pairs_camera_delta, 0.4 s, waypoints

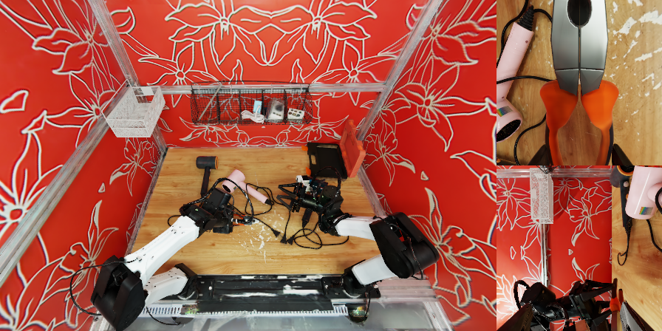R 128 108 795, -93 -27 26, 2 67 75, 69. L -67 219 812, 34 27 90, -7 96 -26, 49. Camera 877, -1 -65 -76

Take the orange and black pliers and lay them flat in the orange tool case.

R: position x=+3 y=-1 z=+5 rotation rx=+0.1 ry=+1.0 rz=+1.2 grip=+1 | L: position x=+34 y=-64 z=-3 rotation rx=+15.5 ry=+20.4 rz=+4.1 grip=-44
